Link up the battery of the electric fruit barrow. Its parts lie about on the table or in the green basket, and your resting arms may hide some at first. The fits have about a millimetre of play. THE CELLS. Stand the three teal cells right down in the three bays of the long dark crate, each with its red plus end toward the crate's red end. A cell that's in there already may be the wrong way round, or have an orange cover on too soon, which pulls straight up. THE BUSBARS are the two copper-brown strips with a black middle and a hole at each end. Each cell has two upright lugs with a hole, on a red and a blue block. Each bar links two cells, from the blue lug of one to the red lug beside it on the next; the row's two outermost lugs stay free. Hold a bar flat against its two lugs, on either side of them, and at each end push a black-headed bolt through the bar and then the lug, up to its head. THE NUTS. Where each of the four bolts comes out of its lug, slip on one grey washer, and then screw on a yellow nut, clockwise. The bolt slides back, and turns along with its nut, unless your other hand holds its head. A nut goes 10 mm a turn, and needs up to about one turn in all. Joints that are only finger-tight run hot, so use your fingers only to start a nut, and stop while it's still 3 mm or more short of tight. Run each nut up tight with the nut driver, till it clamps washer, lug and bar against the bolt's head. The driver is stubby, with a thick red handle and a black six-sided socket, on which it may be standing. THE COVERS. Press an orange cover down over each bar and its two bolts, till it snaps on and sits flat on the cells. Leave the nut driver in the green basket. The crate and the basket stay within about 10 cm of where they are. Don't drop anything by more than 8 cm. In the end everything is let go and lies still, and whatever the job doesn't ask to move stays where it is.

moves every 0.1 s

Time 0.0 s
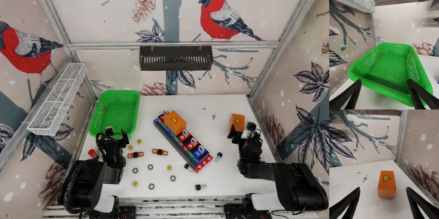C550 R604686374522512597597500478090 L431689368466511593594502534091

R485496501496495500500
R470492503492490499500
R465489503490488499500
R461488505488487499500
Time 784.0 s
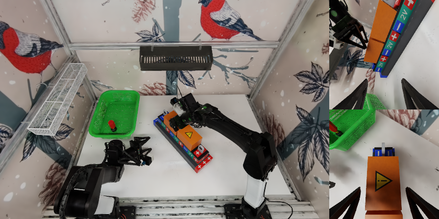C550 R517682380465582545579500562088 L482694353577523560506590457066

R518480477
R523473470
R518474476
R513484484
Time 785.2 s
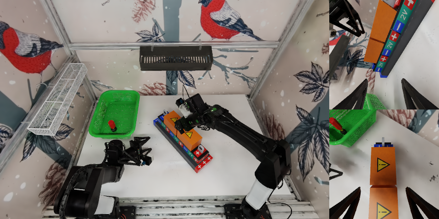C550 R523674372465582545579499562088 L482694353577523560506590457066

hold
hold
R499502500
R499502500
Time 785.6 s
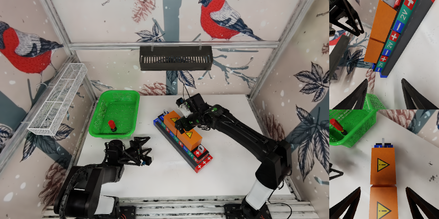C550 R523674372465582546579499562088 L482694353577523560506590457066

R499502500
R499502500
R500502500
hold
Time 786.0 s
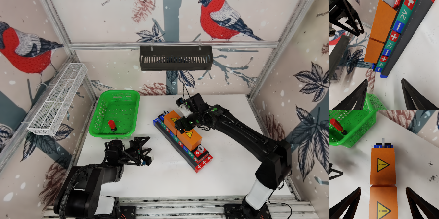C550 R523674372465582546579499562088 L482694353577523560506590457066

R500502501
hold
hold
hold
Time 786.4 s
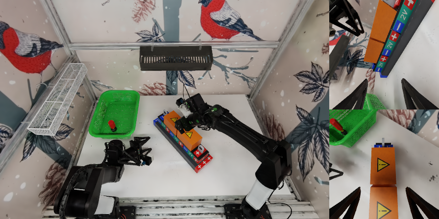C550 R523674372465582546579499562088 L482694353577523560506590457066

done
